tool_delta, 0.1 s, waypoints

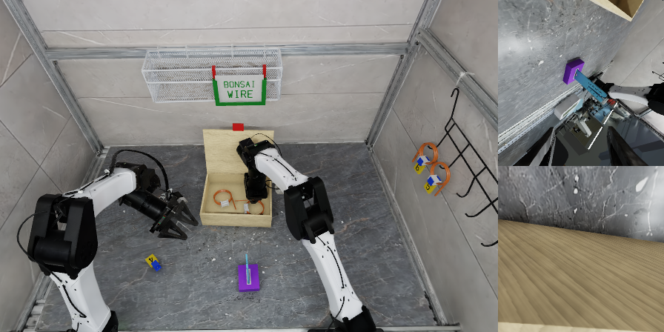R 9 850 575, -8 100 0, 13 1 -99, 17. L -181 736 397, 80 52 -30, 60 -73 33, 55. Camera 885, -1 76 65, 100 1 0

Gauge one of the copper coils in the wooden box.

R500500500500500499483 L500500501500500500501
